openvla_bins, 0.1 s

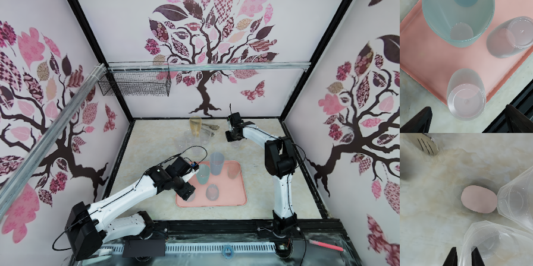R 202 28 1040, -5 20 98, 97 -23 10, 16. L -66 252 779, 31 40 86, 68 54 -49, 81. Camera 896, -1 -64 -77

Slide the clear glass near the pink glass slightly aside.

129 128 128 128 129 128 14 128 128 128 128 128 128 230
